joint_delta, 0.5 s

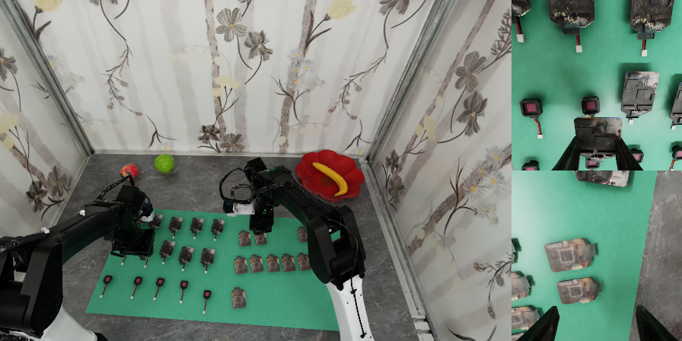R joints 28 129 110 -62 -4 -61, 406 -63 69, 8 12 -99, 100 0 8, 70. L joints -4 93 57 -46 5 -2, 296 270 56, 11 -8 -99, -7 -99 8, 33. Camera -99 -41 874, 67 -1 -74, 3 -100 4

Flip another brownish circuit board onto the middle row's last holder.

R514547518446543454499 L485547533436463456489
